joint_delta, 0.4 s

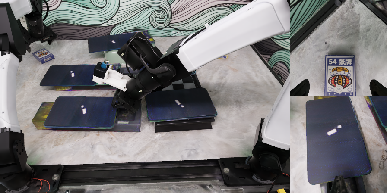R joints 59 94 51 -6 -11 -12, 183 72 87, 17 66 -73, 97 -25 0, 0. L joints 9 149 140 -56 -18 -31, 580 444 62, 34 35 -87, 70 -72 -2, 90. Camera -218 -13 508, 71 -1 -70, -3 -100 -2

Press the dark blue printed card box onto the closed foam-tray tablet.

L501497468527506500501
